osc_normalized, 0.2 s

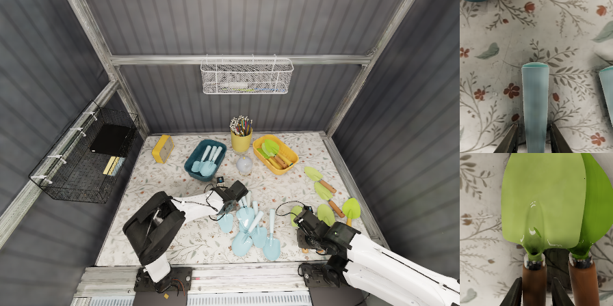R 124 -242 23, 27 -3 -96, -7 -100 1, 33. L 281 93 18, 41 9 -91, 15 -99 -3, 34. Camera -49 60 799, 63 -1 -78, -2 -100 -1

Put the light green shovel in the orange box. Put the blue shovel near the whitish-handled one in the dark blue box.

[-0.003, 0.000, 0.001, 0.000, 0.000, 0.000, 0.29, -0.001, -0.002, 0.001, 0.005, 0.005, 0.000, 0.23]
